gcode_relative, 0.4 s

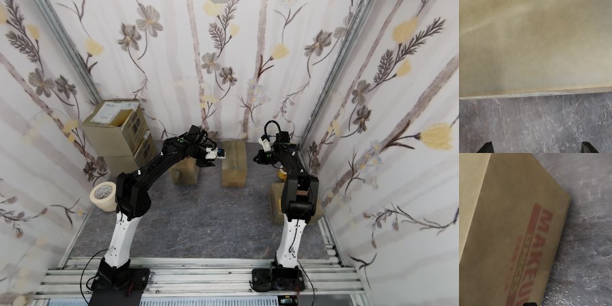R 506 -246 143, 40 57 -72, 29 -82 -49, 0. L 480 -28 168, 32 -55 -77, -91 4 -40, 59. Camera -111 -86 883, 67 -2 -75, 0 -100 3

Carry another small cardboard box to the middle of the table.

T1 G91 G1 X4.7 Y10.8 Z-6.6 A0.5 B0.0 C0.5 S0.0
T2 G91 G1 X14.2 Y-7.1 Z-34.6 A-6.2 B-2.2 C-2.7 S58.2
